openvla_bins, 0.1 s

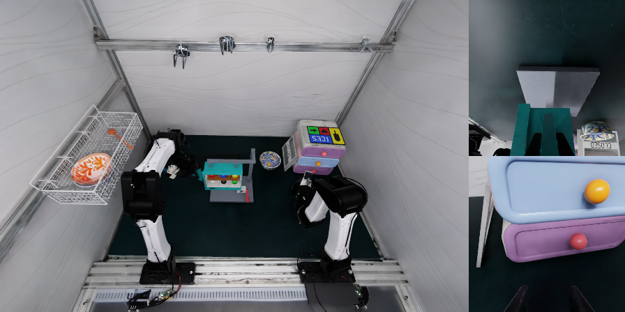R 353 126 959, 33 -55 76, 94 22 -25, 37. L -173 90 863, 41 60 69, 0 -75 66, 10. Camera 865, 1 -64 -76

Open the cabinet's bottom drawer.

133 128 130 127 128 129 107 128 128 128 128 128 128 0
